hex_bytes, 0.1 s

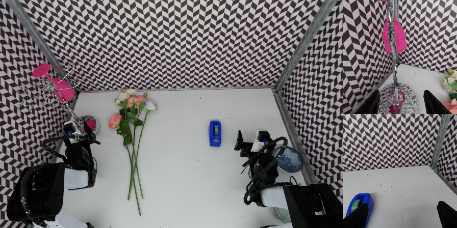R 297 722 373, 10 10 99, 99 0 -11, 93. L -427 705 419, -42 0 91, 91 0 42, 60. Camera 868, -4 83 55, 100 4 0

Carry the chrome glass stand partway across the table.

8008008008008008000008067FA80580480E7FD5CC
